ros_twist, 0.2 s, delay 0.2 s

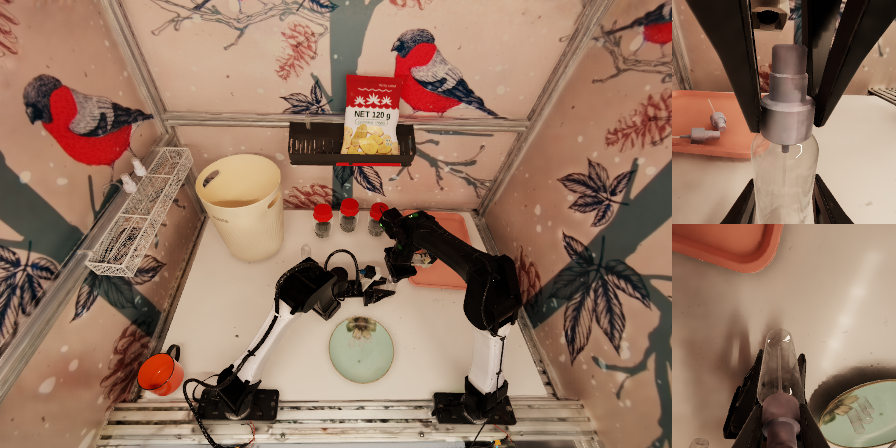R 336 -121 116, -1 3 -100, -97 -24 0, 24. L 336 -116 49, 6 -100 2, -100 -6 -1, 35. Camera -153 78 916, 66 -1 -75, 1 -100 3

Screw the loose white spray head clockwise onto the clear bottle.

right_twist: {linear: {x: 0.000, y: 0.000, z: 0.000}, angular: {x: -0.01, y: -0.05, z: 1.73}}
right_gripper: {position: 0.041}
left_twist: {linear: {x: -0.003, y: -0.002, z: 0.000}, angular: {x: 0.00, y: 0.00, z: 0.00}}
left_gripper: {position: 0.014}
